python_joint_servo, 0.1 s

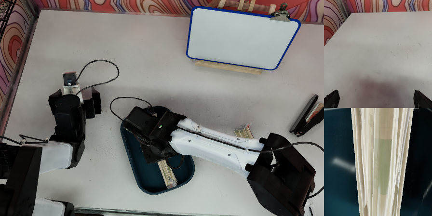R joints 61 124 92 -51 3 37, 220 72 21, 11 7 -99, 41 -91 -2, 23. L joints -4 89 19 44 -16 0, 370 331 74, 87 24 -42, 21 -97 -11, 91. Camera -14 58 838, 42 2 -91, 7 -100 1
right.servo_j([1.071, 2.172, 1.605, -0.894, 0.057, 0.637])
right.gripper.move(0.023)
left.servo_j([-0.075, 1.549, 0.336, 0.774, -0.285, 0.001])
left.gripper.move(0.091)

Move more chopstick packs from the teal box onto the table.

right.servo_j([1.070, 2.166, 1.596, -0.922, 0.054, 0.635])
right.gripper.move(0.000)
